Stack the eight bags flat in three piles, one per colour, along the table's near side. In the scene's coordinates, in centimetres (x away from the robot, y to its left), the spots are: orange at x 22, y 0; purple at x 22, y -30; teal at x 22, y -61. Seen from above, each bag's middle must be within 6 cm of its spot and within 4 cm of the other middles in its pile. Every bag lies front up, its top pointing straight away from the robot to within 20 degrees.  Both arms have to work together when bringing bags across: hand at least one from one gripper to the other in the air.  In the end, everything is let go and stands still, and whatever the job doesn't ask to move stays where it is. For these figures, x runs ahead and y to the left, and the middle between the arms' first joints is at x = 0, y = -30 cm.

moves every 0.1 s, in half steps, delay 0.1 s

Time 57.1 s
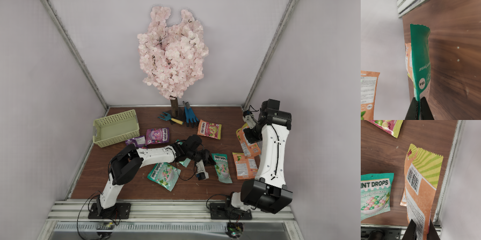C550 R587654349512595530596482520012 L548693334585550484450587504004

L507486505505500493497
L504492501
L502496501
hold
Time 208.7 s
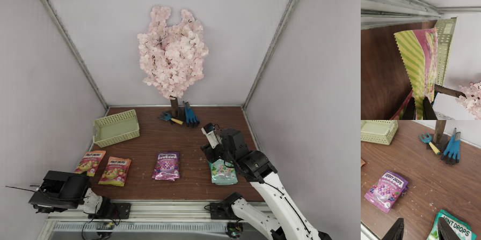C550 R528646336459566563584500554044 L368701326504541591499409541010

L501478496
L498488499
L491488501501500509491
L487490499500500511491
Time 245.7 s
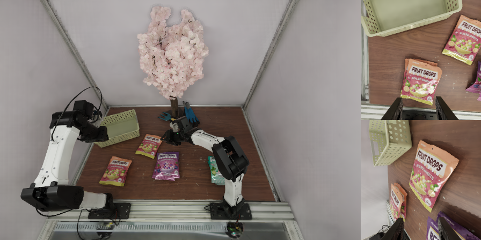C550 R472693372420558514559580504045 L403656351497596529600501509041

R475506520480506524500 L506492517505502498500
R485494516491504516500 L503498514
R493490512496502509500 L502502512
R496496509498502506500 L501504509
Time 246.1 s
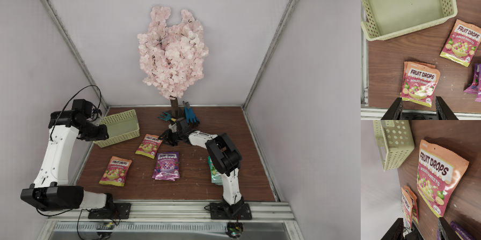C550 R468695374414550511550586493045 L404654352498595532600499508041

R500502506 L500502504
R501504507
R502506505
R502508505
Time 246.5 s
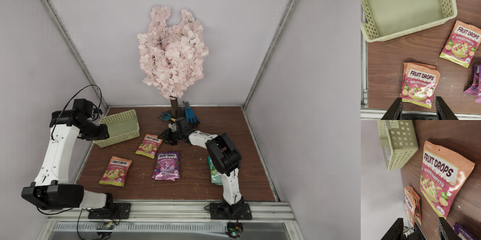C550 R467694374413548511548587493045 L404654353498595532600499508041

R501506503
hold
hold
hold
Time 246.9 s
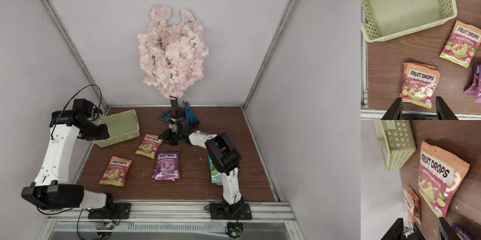C550 R468695375413549511548587492045 L404654353498595532600499508041

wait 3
R498512495
R496530490
R496554490
R499578487
R498580488
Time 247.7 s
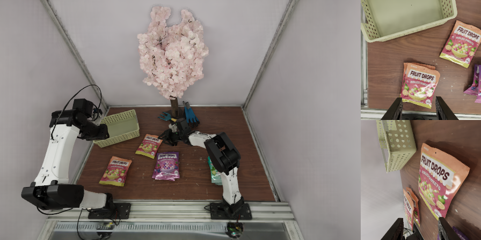C550 R467698375413548512547588493045 L404654353498595532600499508041

R497566492
R491542494
R491532494
R490528492
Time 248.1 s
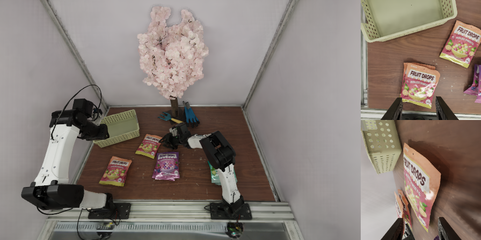C550 R467707375413548511548587491045 L404654353498595532600499508041

R489530489
R486530486
R486528488
R478526489
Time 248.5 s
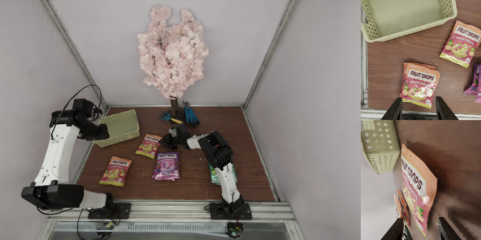C550 R466709375413548511547588492045 L404654353498595532600499508041

R475524492
R465518497
R458510503
R455508504
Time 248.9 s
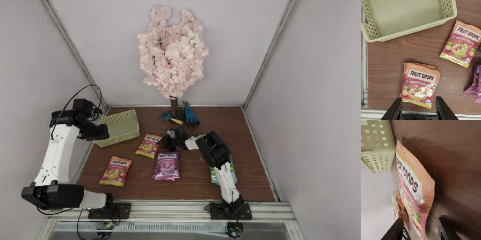C550 R463712375413548510547588492045 L404654353498595532600499508041

R455508504
R467508502
R478510500
R488508497499504497460
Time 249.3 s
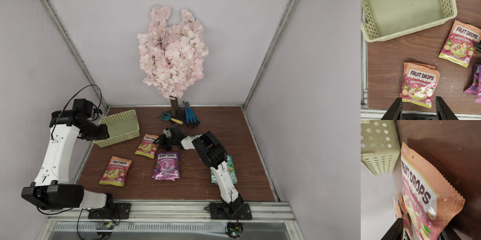C550 R457711376412547511547588493045 L404654353498595532600499508042

R493508495499502497460
R492506493499502497477
R494506493500502496493
R495502491500502496494
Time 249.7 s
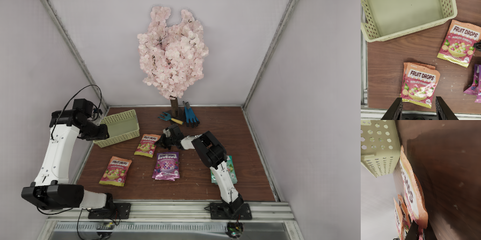C550 R456711376412547511546588492007 L404654353498595532600499508042

R495498491500502496494
R497484492
R499470491
R504442491
R506414490
R507398492
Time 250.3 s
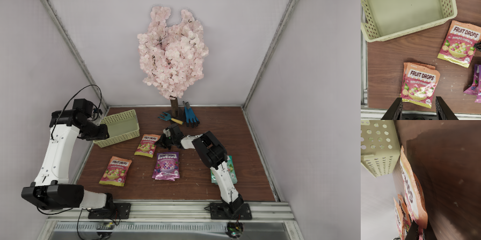C550 R457710376413549510548587490007 L404654353498595532600499508042

R505388498507500503494
R502406501511500504494
R498430499509500504494
R498452499509500504494
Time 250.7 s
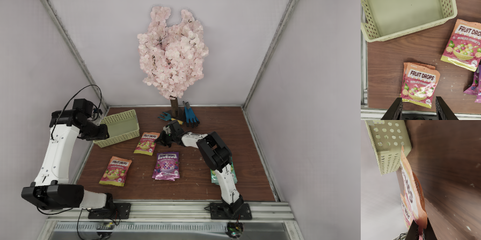C550 R458701375414550510549586488007 L404654353498595532600499508042

R497456501509500504494
R497454503511500504494
R495452502510500506494
R495454502510500506494
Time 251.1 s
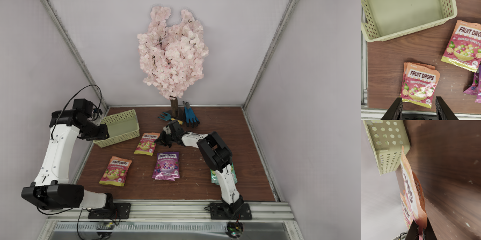C550 R458701374415551509550586487007 L404654353498595532600499508042

R495462502510498506494
R497478503507498503494
R497494503
hold
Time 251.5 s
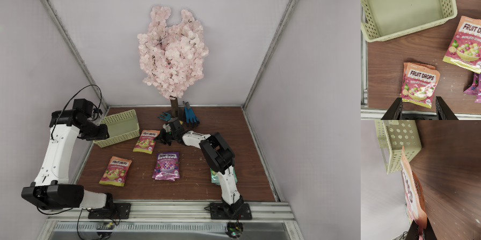C550 R458695375413549511548587491007 L404654353498595532600499508042

hold
R499504502
R499504502
R500506500
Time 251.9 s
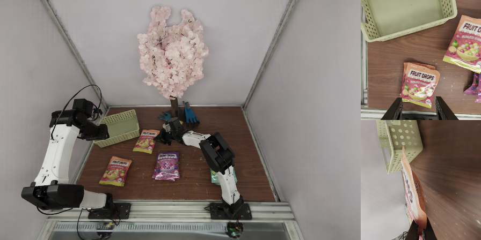C550 R458695375413549511548587492007 L404654353498595532600499508042

R500506500
R500506500
R500506500
R500506500
R500506500
R500506500
R500506500
R500506500
R500506500
R498506499
R499486493502502501494
R497466486504504501494
R479448461503508503494
R460430434502510505494
R426434412493504506494
R401448408486498507494
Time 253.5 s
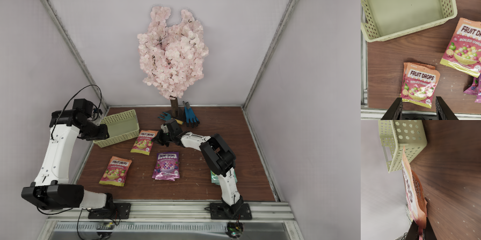C550 R453691369414549513548587492007 L404654353498595532600499508042

R392474414483494504494
R394490416484490502494
R400516410487486499494
R409534399491482496494
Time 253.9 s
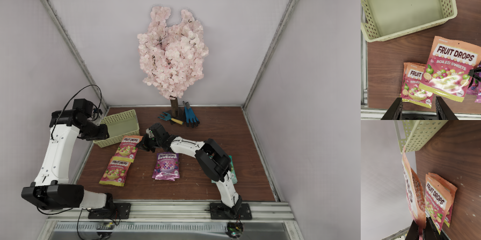C550 R434683354410544504544590495007 L404654353498595532600499508042

R424538400496482499494
R431528410503482503494
R450526437506488507494
R462526461507492509494
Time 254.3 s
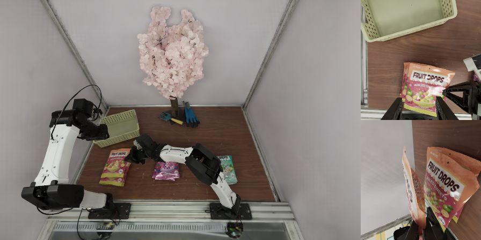C550 R422689336411545491546589499007 L404654353498595532600499508042

R480518485506498507494
R490512498505502504494
R497506503
R499506502
